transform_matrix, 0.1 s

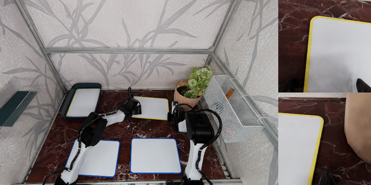R 498 -318 13, 86 1 -50, 2 -100 1, 0. L 530 -29 21, 73 -20 -65, -11 -98 18, 84. Camera -121 -34 888, 69 -3 -73, -2 -100 2
right matrix: 0.503 0.016 0.864 0.498 0.014 -1.000 0.011 -0.318 0.864 0.006 -0.503 0.013; gripper: 0.000
left matrix: 0.675 -0.112 0.729 0.530 0.058 -0.977 -0.204 -0.029 0.736 0.180 -0.653 0.021; gripper: 0.084

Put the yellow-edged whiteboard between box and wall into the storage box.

right matrix: 0.541 0.026 0.841 0.493 0.019 -1.000 0.019 -0.310 0.841 0.005 -0.541 0.002
left matrix: 0.695 -0.108 0.710 0.525 0.061 -0.976 -0.209 -0.031 0.716 0.189 -0.672 0.013; gripper: 0.085
